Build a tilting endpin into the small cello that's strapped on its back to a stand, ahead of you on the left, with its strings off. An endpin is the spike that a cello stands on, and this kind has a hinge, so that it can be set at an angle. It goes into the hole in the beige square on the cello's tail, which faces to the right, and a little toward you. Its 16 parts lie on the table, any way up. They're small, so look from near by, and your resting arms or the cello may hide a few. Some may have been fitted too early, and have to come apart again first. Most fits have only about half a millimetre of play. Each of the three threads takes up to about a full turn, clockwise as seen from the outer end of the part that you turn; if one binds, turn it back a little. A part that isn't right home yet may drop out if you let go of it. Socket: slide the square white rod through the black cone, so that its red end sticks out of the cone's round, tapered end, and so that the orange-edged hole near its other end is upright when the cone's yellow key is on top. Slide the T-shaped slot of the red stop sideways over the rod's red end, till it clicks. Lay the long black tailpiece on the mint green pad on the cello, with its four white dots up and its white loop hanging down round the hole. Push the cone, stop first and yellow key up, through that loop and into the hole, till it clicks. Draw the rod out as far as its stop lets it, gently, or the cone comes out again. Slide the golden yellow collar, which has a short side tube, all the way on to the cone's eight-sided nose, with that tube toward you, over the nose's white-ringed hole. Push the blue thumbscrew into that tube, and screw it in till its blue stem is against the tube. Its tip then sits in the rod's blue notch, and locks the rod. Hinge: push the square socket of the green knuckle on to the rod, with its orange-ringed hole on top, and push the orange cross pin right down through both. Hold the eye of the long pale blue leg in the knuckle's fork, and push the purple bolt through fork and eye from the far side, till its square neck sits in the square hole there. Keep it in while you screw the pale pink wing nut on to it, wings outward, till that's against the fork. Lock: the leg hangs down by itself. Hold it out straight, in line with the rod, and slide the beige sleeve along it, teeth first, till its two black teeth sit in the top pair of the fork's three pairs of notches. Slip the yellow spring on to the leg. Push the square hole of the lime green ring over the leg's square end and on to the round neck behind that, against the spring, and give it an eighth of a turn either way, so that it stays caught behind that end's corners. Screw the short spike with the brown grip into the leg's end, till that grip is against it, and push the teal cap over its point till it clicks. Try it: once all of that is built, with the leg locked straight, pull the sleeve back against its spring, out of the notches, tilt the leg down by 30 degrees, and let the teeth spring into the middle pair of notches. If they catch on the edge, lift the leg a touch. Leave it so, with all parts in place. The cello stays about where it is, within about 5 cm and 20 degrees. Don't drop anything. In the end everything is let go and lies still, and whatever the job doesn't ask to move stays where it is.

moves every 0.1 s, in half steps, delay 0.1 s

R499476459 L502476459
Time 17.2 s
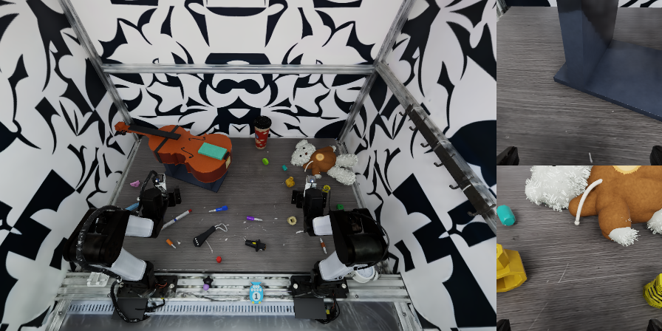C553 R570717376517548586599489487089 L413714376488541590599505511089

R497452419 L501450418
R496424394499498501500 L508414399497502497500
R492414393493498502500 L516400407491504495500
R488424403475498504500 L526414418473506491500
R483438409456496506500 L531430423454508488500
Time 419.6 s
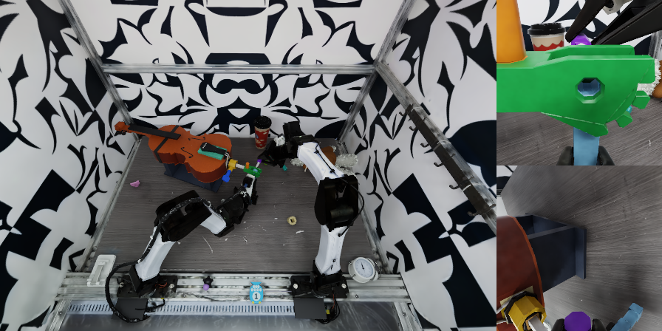C553 R515687395433569528564573476015 L510701380538499592592504462013

R497502492497500500490
R495502488
R494502486
R493502483497498500490
R491500483
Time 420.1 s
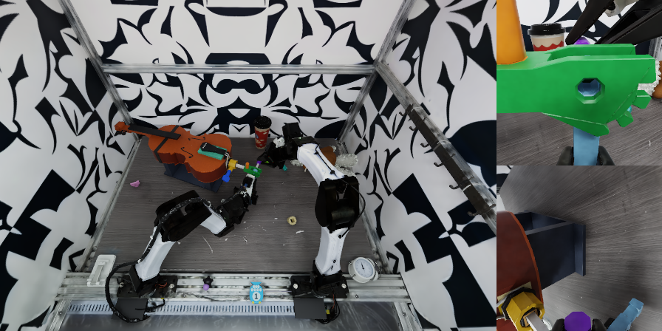C553 R514687393433569527564572475015 L510701380538499592592504462013

R492500485
R491500483
R494500486
R495500488
R495498488
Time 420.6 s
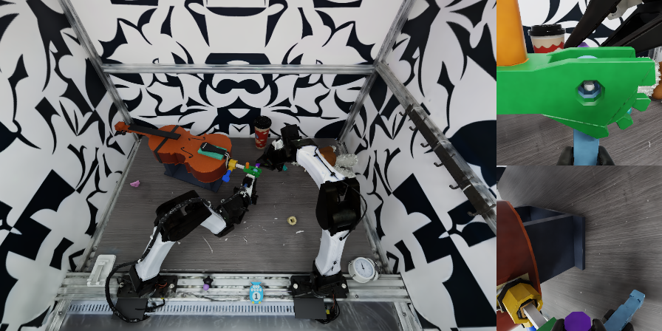C553 R513688390432569525564572475015 L510701380538498592592504462013

R494498489
R494498489
R495498488
R495498488
R495498488
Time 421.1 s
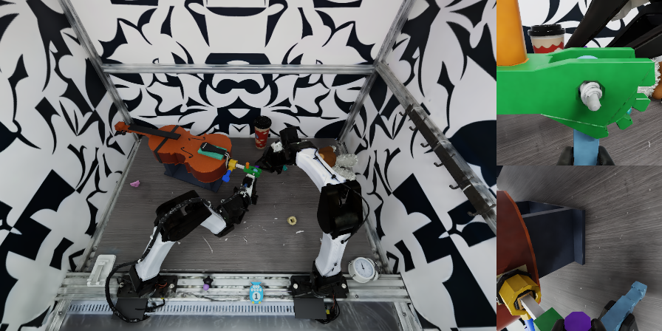C553 R512688387432569525564572475015 L510701380539498592592504461013

R494498486
R491500483496498502490
R488502478493496502490
R489504479492496503490
R489502479492496503490
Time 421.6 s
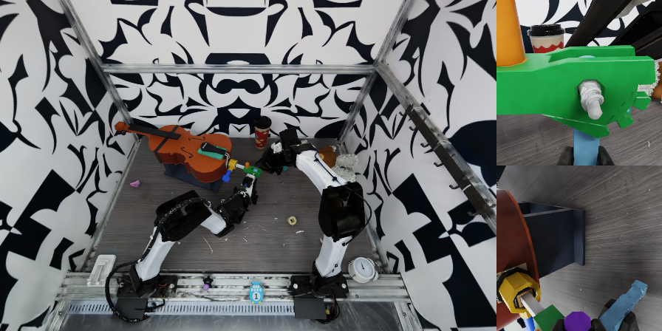C553 R512688386433569527564573475015 L510701380539498592592504461013

R489502479492496503490
R489502479493496502490
R489502479493496502490
R489502479493494502490
R489502479493494502490
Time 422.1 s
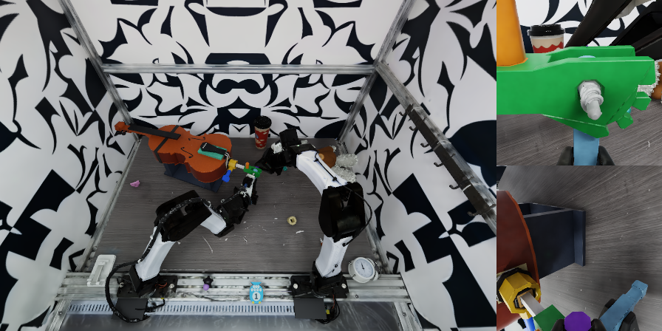C553 R512688386433569528564573475015 L510701380539498592592504461013

R489502479493494502490
R500500500500500500490
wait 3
L500502500499500501518
L500502500500500500518
L500500500500500500515
L500492500
L491488471
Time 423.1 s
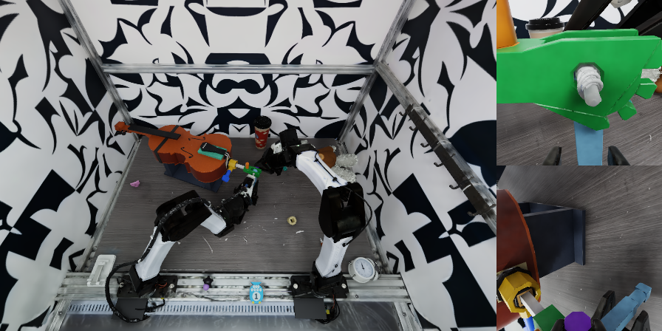C553 R511687386433569527564572475015 L510703380539501592592505461029

L481488443504502496500
L480488444504500496500
L474462439505500494500
L466430439511496491500
L450422433511494494500
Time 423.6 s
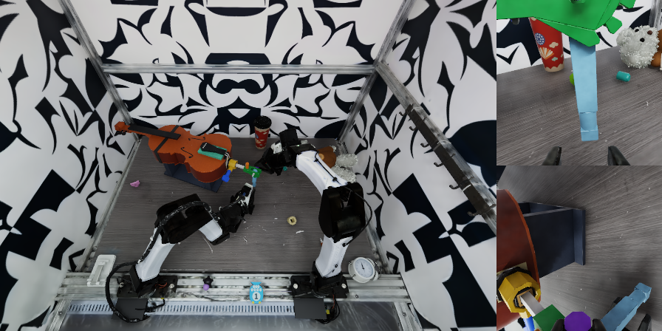C553 R511687386433569527564572475015 L506709372539508592591509460029

L438422444510492501500
L427432456508490510500
L416440465507488517500
L439456475505490515500
L434472484500490524500
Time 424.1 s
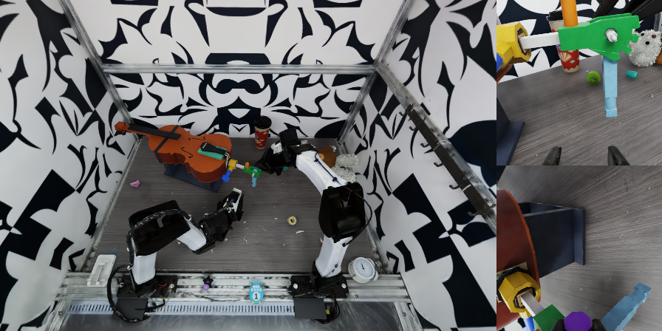C553 R511687386433569527564572475015 L493700362536508593592515464029

L427482488496490534500
L427484491496490531500
L421482498493490537500
L416492500490490544500
L435500498491492537500
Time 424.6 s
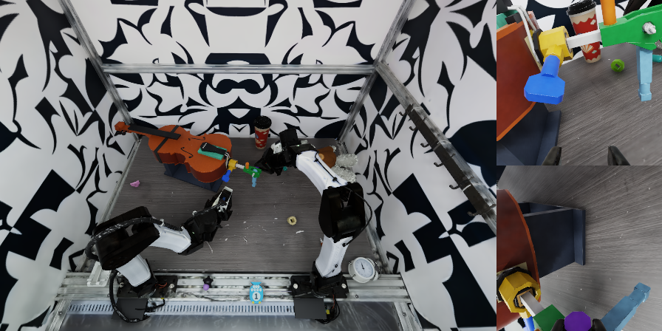C553 R511687386433569527564572475015 L480696361528516595590530468029

L433502496486496539500
L428510497481496545500
L436506496485496538500
L433500494483498536500
L430506494479500541500
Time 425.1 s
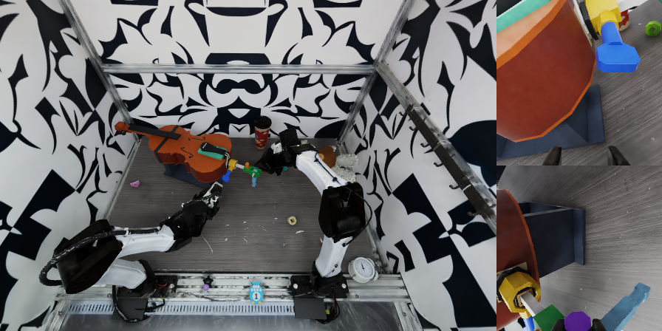C553 R511687386433569527564572475015 L466695362517529594584546471029

L442500496483500533500
L440490497482500532500
L438490498479502535500
L445490499483502528500
L439486496480502528500
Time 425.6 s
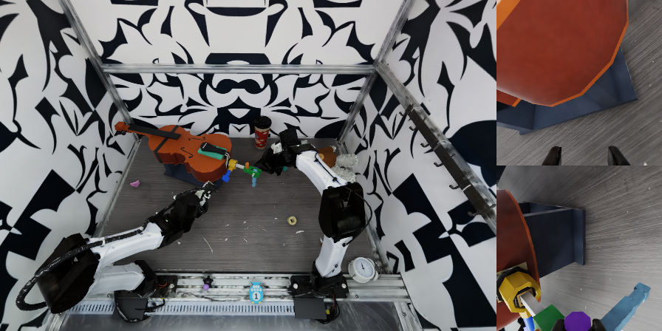C553 R511687386433569527564573475015 L452697362506544590573559466029

L436490493475504531500
L445486496480504525500
L440484495477506525500
L436488491472508526500
L446484494477506520500
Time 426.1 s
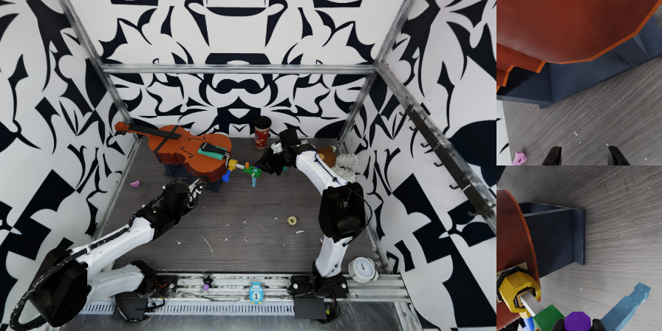C553 R511687386433569527564573475015 L439697362495558581563565457029

L444482493474508520500
L440486492470510521500
L449486494474508517500
L445492496470508516500
L440502495464512516500
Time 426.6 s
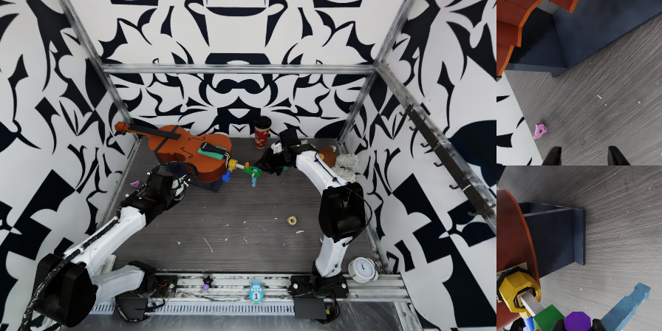C553 R511687386433569527564573475015 L424695363485571569556564447029

L446500497470510513500
L443494500469510510500
L443494500466514507500
L441490503468512506500
L432490501469512504500
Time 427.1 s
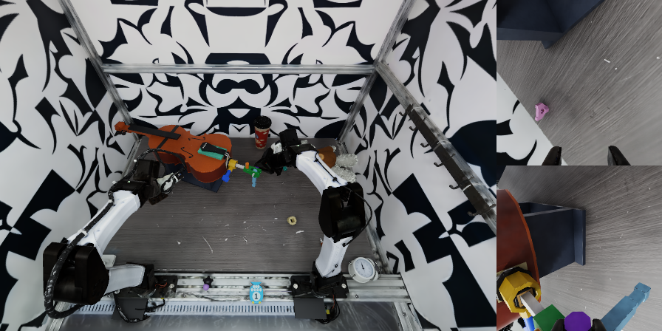C553 R511687386433569527564573475015 L410696364479583552551554434029

L436492496469514502500
L428490497467514500500
L453492495474514498500
L456492492477514496500
L450492490476514494500
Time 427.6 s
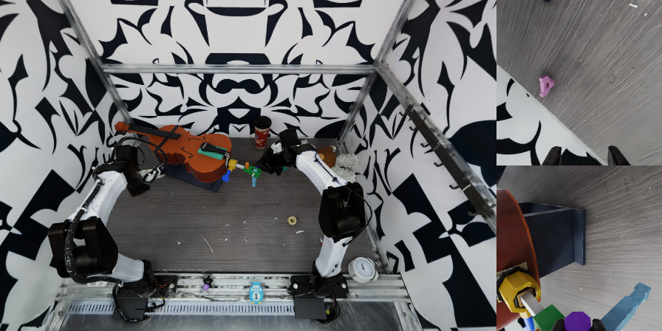C553 R511687386433569527564573475015 L394696365478591535550542424029

L432488492474512493500
L449490494480510493500
L455492500481512491500
L455492508481512488500
L440490519481512485500
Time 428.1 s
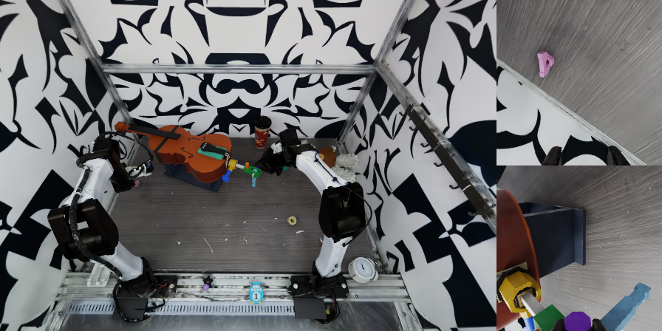C553 R511687386433569527564573475015 L380695366481595523550529418029

L454492509484510488500
L471498520485510487500
L483500536486510485500
L476502559489510485500
L486506539491508486500
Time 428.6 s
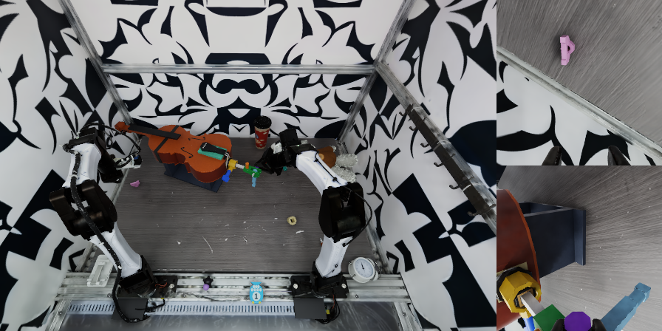C553 R511687386433569527564573475015 L368695375486598516549520415029

L502516534491506486500
L516520539489506485500
L517526561491506486500
L521524546492504488500
L534540522488504486500
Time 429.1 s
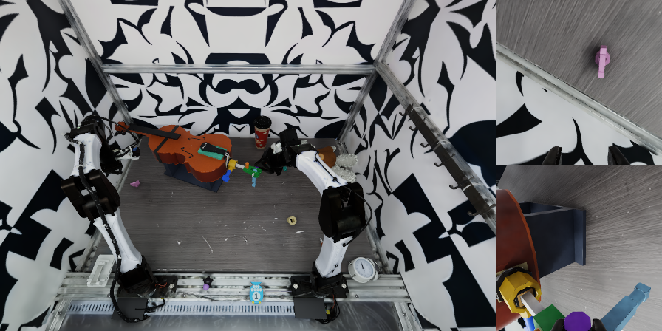C553 R511687386433569527564573475015 L363699388490599513549516414029

L541542505484502485500
L536540508485500487500
L530536508489500488500
L530532497489500488500
L528522490492500490500
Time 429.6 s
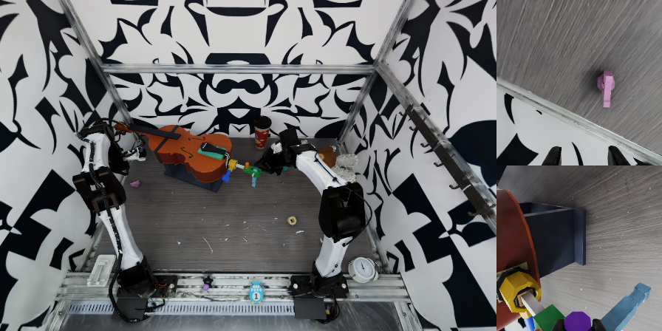C553 R511687386433569527564573475015 L365708391494600506548508413029

L526520489494500492500
L526524489492500490500
L525518493495500493500
L522514496498500493500
L524518495497500492500
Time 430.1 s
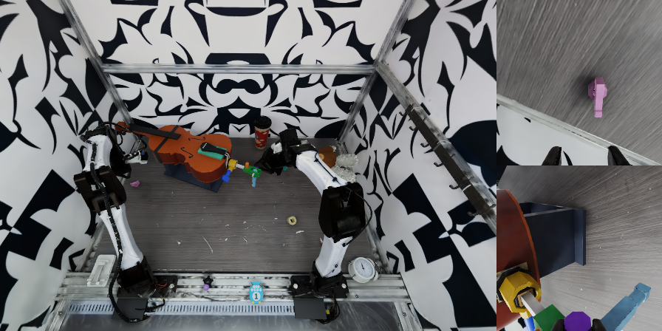C553 R511687386433569527564573475015 L366713389496600502549503413029

L522512496498500493500
L523504499
L521502497
L520498499
L520494499
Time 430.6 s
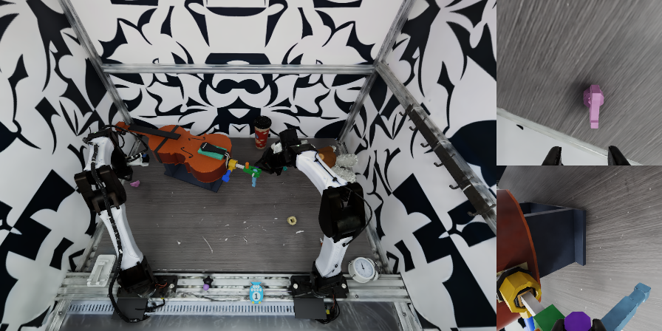C553 R511687386433569527564573475015 L367716389497600500549502413029

L521494497
L521494497
L518492498
L513488498
L507488498
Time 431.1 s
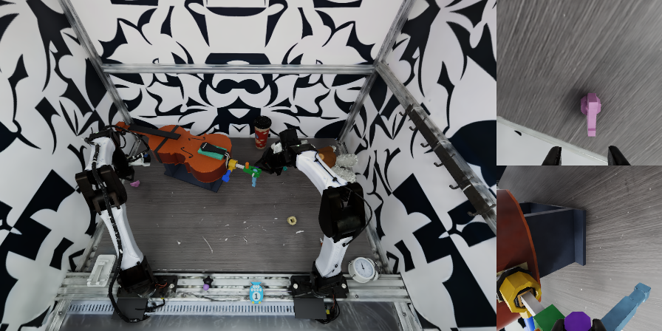C553 R511687386433569527564573475015 L369716389499600500549501413029

L503488497
L500486497
L500488497
L499488499
L499492501
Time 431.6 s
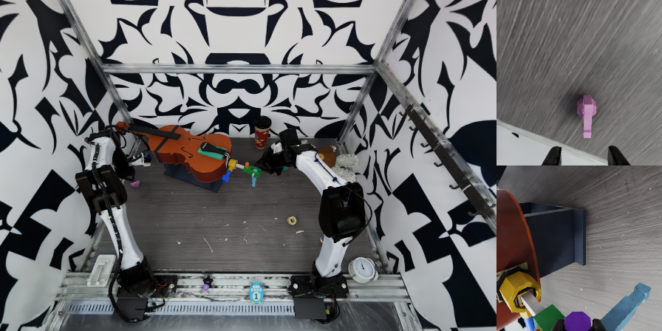C553 R511687386433569527564573475015 L370716389500600500549500413029

hold
hold
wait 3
L499522499500500500494
L498536496499500501494
L498540496
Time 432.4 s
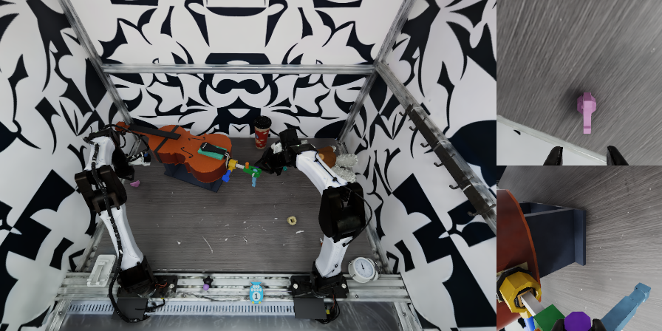C553 R511687386433569527564573475015 L370716388500600500549500413026

L496534502
L493524507507498504500
L495524506506498503500
L495518506506498503500
L493512510507498504500
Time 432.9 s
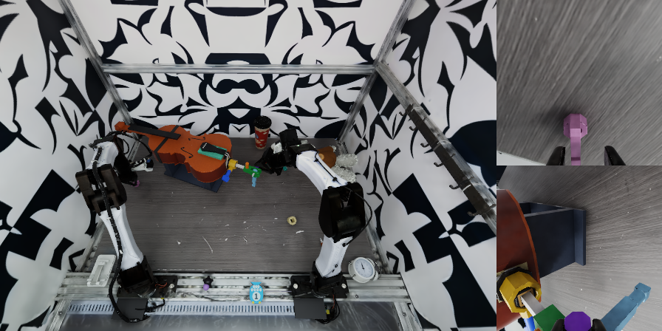C553 R511687386433569527564573475015 L371723386501600498549497413024

L493514507506498503500
L493514507
L493514507
L495512506
L497510503
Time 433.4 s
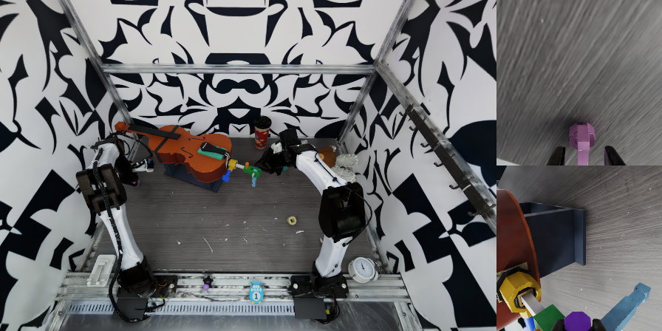C553 R511687386433569527564573475015 L370726387500600499549499413024

L496506502
L497506500
L497506500
L497506500
L497502500501500501476
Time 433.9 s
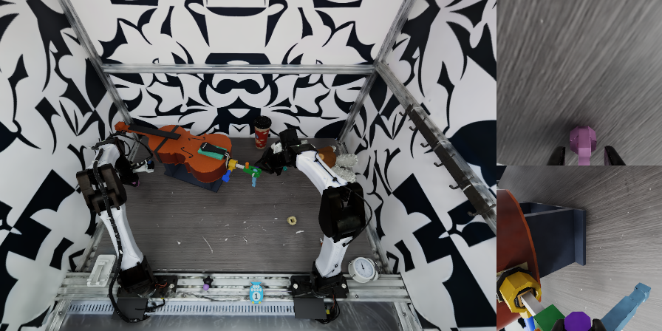C553 R511687386433569527564573475015 L370727387500600500549500413024

L499500501501500501476
L499498501501500501492
L499498501501500501495
L499498501501500501495
L500498500500500500495
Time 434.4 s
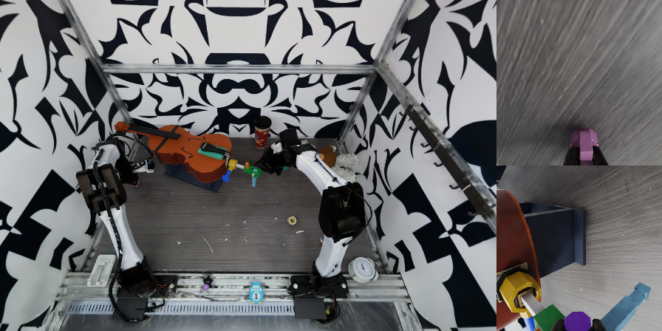C553 R511687386433569527564573475015 L370727387500600500549500413006

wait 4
R497502492499498499490
R494504486496498499490
R491506481494496497490
R490506478494496497490
R489508474491496498490
R486508468489494498490
R484510464487492499490
R484510464487492499490
R485510465487492499490
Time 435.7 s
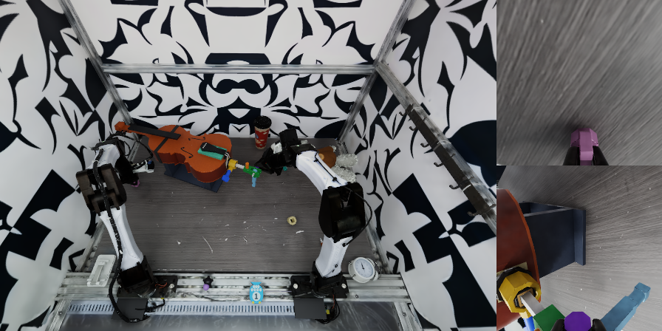C553 R511687386433569527564573475015 L370727387500600500549500413006

R484510464487494499490
R485510465487494499490
R485510465487492499490
R485510465487492499490
R484508467489494501490
R486508468489494501490
R486508468489494501490
R486508468489494501490 L500472500
R486508468489494501490 L499444499
R486508468489494501490 L498424490501498501495
R486508468489494501490 L500422476500498503495
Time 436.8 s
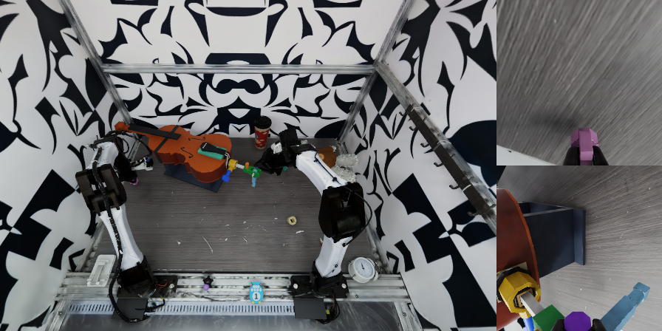C553 R511687386433569527564572475015 L369722389499600502549502413006

R486508468489494501490 L505426450502496504495
R486508468489494501490 L503426440505494507495
R486508468489494501490 L503440422506490508495
R486508468489494501490 L497456419509488511495
R486508468489494501490 L495474422509488511495
